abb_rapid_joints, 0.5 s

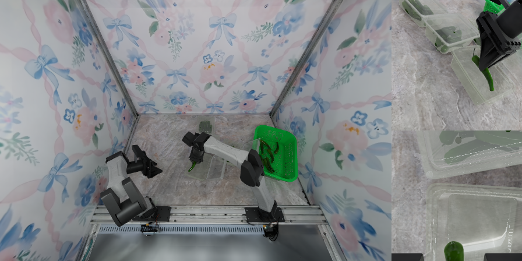R joints 53 125 114 -66 7 68, 258 76 83, 22 9 -97, -25 -96 -15, 14. L joints 35 76 49 -75 65 78, 204 281 128, 45 -79 -41, -70 -60 39, 74. Camera -126 59 886, 62 1 -78, 1 -100 -1
T_ROB_R: MoveAbsJ [53.4,125.5,113.8,-66.5,7.2,68.0], vmax, fine, tool0;
T_ROB_R: g_MoveTo 14.1;
T_ROB_L: MoveAbsJ [35.1,75.6,49.1,-75.4,65.1,77.7], vmax, fine, tool0;
T_ROB_L: g_MoveTo 73.9;

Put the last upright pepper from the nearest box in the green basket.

T_ROB_R: MoveAbsJ [53.0,123.3,114.1,-68.6,7.3,67.2], vmax, fine, tool0;
T_ROB_R: g_MoveTo 11.9;
T_ROB_L: g_MoveTo 74.0;
